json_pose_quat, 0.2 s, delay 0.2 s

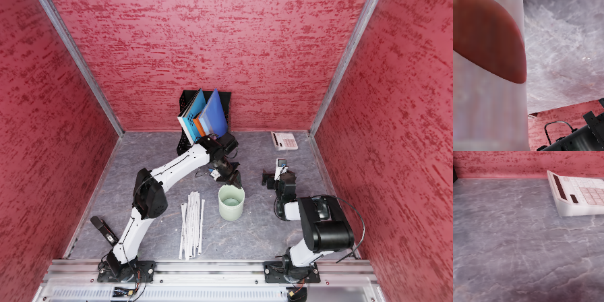R 392 -292 101, 94 2 -34, 2 -100 0, 97. L 284 -116 157, -28 -56 -78, 87 -50 4, 6. Camera -130 -68 882, 64 0 -77, 0 -100 0
{"right": {"position": [0.392, -0.292, 0.101], "rotation": [0.005, -0.819, -0.007, -0.574], "gripper": 0.097}, "left": {"position": [0.284, -0.116, 0.157], "rotation": [0.182, 0.820, 0.467, -0.276], "gripper": 0.006}}

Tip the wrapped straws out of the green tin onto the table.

{"left": {"position": [0.273, -0.113, 0.152], "rotation": [0.162, 0.816, 0.470, -0.294], "gripper": 0.000}}
